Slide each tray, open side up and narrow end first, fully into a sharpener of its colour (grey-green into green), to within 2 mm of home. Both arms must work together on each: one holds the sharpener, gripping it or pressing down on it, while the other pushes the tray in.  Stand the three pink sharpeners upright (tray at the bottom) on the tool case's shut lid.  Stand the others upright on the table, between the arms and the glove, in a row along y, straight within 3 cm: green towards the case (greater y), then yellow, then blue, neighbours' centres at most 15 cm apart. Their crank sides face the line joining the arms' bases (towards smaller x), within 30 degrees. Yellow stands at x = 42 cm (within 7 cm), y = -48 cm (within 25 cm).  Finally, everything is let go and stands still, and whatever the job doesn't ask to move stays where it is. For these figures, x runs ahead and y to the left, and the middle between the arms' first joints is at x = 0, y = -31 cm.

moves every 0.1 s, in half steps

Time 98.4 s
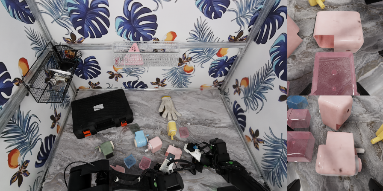C547 R552704325428559537546501589092 L527706314532570564586506450054

R475536529498512496500 L463436512541524516490
R460552538500512496500 L477442517543524514490
R458564546502516496500 L485444517543524512490
R468544548508516498500 L495444516538520506490
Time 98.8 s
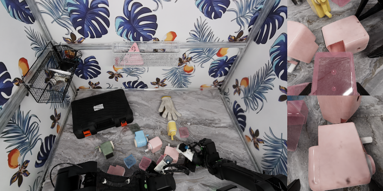C547 R545714326429564531545506589092 L521702315533562571578524442054

R482514543514514503500 L499436516540520504490
R494488540518514505500 L497432516544522502490
R501486526514510503500 L493430516548526504490
R503496512508508500500 L491426518548528504490
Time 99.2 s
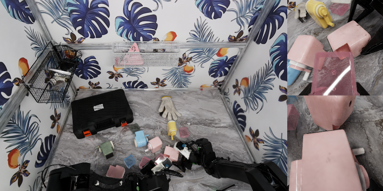C547 R543714331430560537548502588092 L518698316539552576566541437054

R504500506504506500500 L495422518550528504490
R504502504502506498500 L497418522550526502490
R504504500 L497418522550528502490
R504504498 L497418520550528502490
